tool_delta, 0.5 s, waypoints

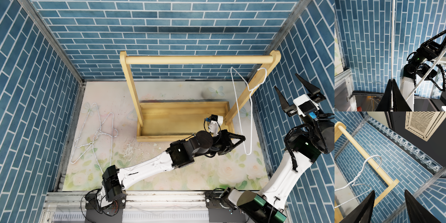R 382 467 330, -54 -24 81, 67 -70 24, 59. L 280 645 207, 97 3 22, 2 -100 6, 3. Camera 1038, 1 90 44, 100 -1 0

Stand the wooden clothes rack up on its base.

R497501500500500501498 L505507505496501499497
